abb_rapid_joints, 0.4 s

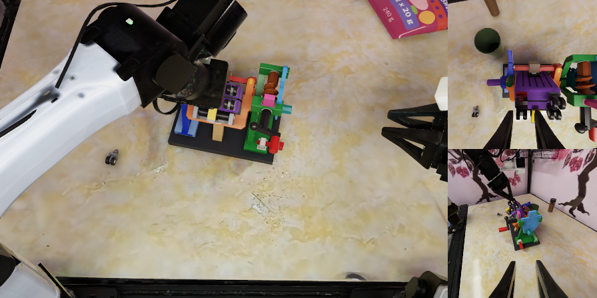R joints -22 67 52 -59 -72 -73, 249 -231 235, 44 85 -30, 89 -46 0, 29. L joints -42 100 98 -63 -13 -27, 331 57 213, 46 -10 -88, -21 -98 1, 29. Camera -2 12 712, 41 1 -91, 1 -100 -1
T_ROB_R: MoveAbsJ [-22.4,67.2,52.1,-59.3,-72.4,-72.9], vmax, fine, tool0;
T_ROB_R: g_MoveTo 28.6;
T_ROB_L: MoveAbsJ [-42.0,100.0,98.2,-63.4,-12.5,-27.1], vmax, fine, tool0;
T_ROB_L: g_MoveTo 28.8;

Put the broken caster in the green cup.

T_ROB_R: g_MoveTo 29.5;
T_ROB_L: MoveAbsJ [-40.8,100.8,96.3,-59.6,-12.1,-25.6], vmax, fine, tool0;
T_ROB_L: g_MoveTo 29.4;
